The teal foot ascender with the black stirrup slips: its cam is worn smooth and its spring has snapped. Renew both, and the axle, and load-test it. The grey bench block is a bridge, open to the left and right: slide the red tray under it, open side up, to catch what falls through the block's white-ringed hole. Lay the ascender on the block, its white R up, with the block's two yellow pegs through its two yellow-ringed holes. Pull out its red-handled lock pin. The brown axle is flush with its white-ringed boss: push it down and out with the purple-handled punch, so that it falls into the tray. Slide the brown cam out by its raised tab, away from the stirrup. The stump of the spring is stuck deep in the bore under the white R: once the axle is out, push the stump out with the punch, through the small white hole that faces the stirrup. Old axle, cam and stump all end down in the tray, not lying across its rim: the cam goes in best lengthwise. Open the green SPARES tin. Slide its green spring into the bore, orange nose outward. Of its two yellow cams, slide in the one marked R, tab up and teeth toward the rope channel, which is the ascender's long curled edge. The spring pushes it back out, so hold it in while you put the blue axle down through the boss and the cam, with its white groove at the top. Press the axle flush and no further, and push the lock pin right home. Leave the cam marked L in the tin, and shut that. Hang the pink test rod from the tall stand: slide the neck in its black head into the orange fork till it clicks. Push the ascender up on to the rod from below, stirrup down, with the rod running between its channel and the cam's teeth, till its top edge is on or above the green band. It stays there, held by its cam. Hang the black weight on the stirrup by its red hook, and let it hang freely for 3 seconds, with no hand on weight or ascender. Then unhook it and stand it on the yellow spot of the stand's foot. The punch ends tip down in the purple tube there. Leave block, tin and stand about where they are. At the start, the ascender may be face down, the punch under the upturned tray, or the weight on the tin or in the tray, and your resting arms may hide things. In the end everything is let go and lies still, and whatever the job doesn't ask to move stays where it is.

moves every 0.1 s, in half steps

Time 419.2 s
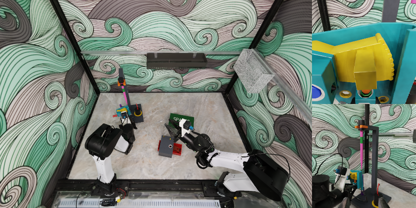C551 R515653343425475561563500578033 L448693383470507595595498530018

L505498517501508504490
L503498516498506504490
L503496513498506504490
L505498509497506505490
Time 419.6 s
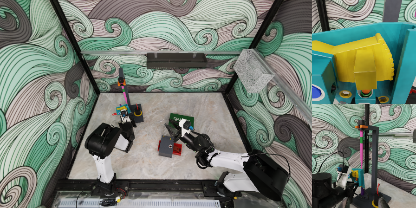C551 R515653343425475561563500578033 L447692386470506595595497530018

L507504505495506504490
L507508502494506505490
L507506502495506504490
L507504502497506505490
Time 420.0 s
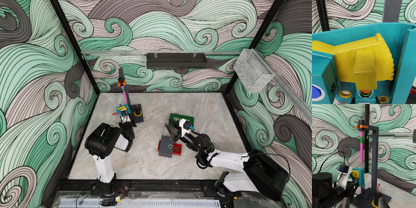C551 R515653343425475561563500578033 L447692386471506595595498530018

L507504502497506505490
L506504500497506505490
L503504500
hold
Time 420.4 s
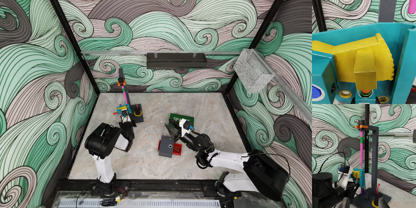C551 R515653343425475561563500578033 L448692386473507596596500527018

hold
hold
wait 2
L500498497
L503494497
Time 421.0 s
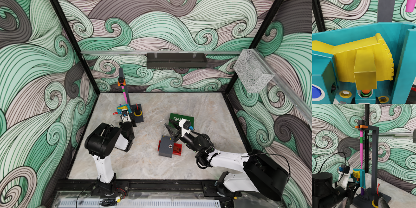C551 R515653343425475561563500578033 L448693386473507596596501527018

L503490497
L506482498
L504472499
L504466499
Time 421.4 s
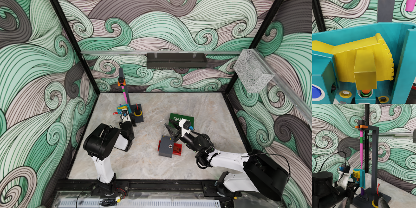C551 R515653343425475561563500578033 L448692386473508596596501527018

L503462500
L503460500
L504456502
L505452503
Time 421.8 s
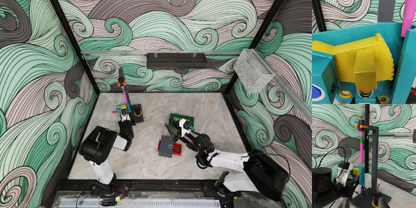C551 R515653343425475561563500578033 L448688386473508596596501527018

L504446505508500493490
L504442505508500491490
L505440503509500489490
L505436503511500485490
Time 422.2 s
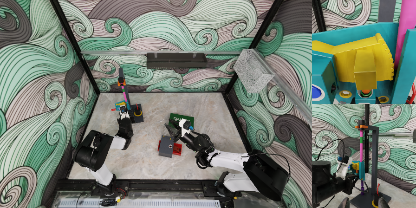C551 R515653343425475561563500578033 L448681386473507596596500527018

L505436503511500485490
L504434505512498484490
L505424506515498484490
L504412507518498481490
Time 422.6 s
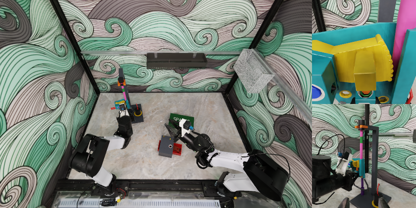C551 R515653343425475561563500578033 L448678386474510596596500526018

L504404505520498483490
L503396503522498483490
L502386506527498482490
L502378506530496482490
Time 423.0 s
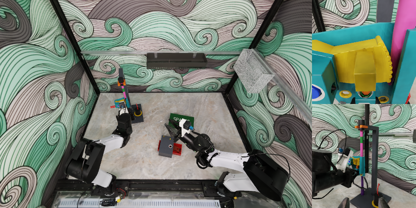C551 R515653343425475561563500578033 L449675386475514596597501525018

L502372506530496482490
L500368506531496481490
L500358506534496481490
L499346508538494480490
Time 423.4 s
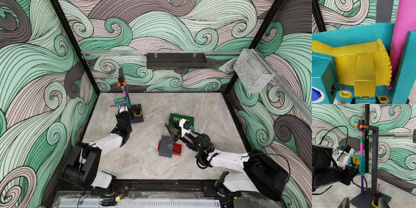C551 R515653343425475561563500578033 L449674385475519595597503525018

L502346509541496480490
L504348510544496480490
L501346510548496482490
L502346511549496481490
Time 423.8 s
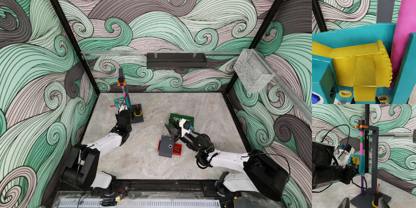C551 R515653343425475561563500578033 L448674385474522594597503526018

L502346511551496482490
L502346511552496481490
L501348513552496481490
L502350514552496481490
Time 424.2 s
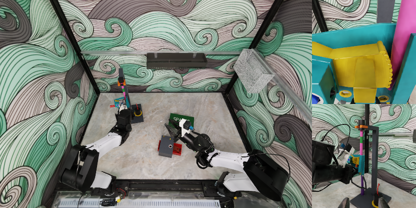C551 R515653343425475561563500578033 L448674384474524594597505526018

L502352514554496479490
L502356514554496479490
L500408506536496487490
L497494500509496498490
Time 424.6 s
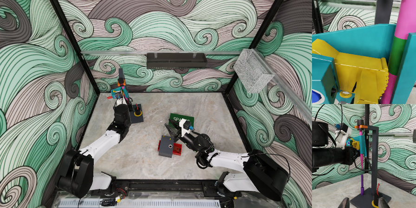C551 R515653343425475561563500578033 L450652386475505597597495525018

L494520500
L493528501
L493528501
L493528501
L493528501
L493528501
L496528501
L497526500
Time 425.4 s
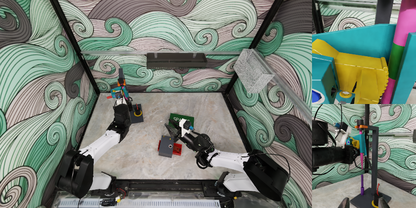C551 R515653343425475561563500578033 L450652386475505597597495526018

L497526500
L497526500
L498524501
L497524500
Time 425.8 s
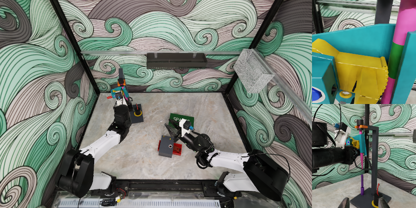C551 R515653343425475561563500578033 L450652386475503597596494526018

L496524501494498500490
L496524501493500501490
L496524501493500501490
L496522501492500499490
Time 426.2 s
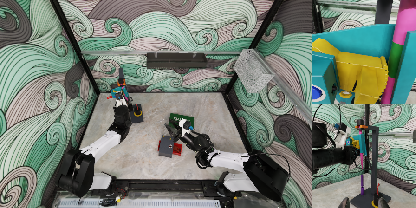C551 R515653343425475561563500578033 L450652386475502597596493525018

L496522501492500499490
L496522501490500501490
L496522501490500501490
L498522501492500499490
L498522501490500501490
L496522501493500501490
L496522501491500502490
L497520500491500502490
L497520500491498502490
L497520500491498502490
L497520500491498502490
L497520500491498502490
L496520501491498502490
L497520500491498502490
L497520500491498502490
L496518501491498502490
L496516501490498504490
L494514502491498505490
L494514502490498506490
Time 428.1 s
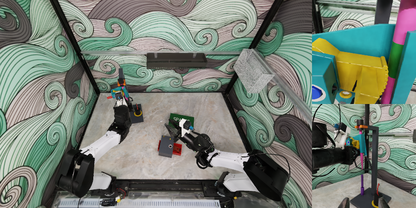C551 R515653343425475561563500578033 L450652386475502597597493525018

L493510504490498506490
L493506504489498509490
L493506504488498511490
L491504505488498511490
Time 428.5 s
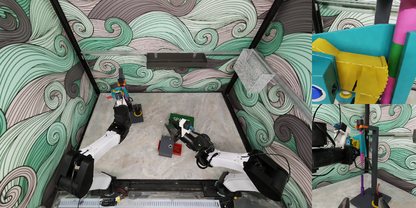C551 R515653343425475561563500578033 L450652386475503597597493525018

L492502507489498512490
L492500507491498514490
L492500507491498514490
L492500507492498512490
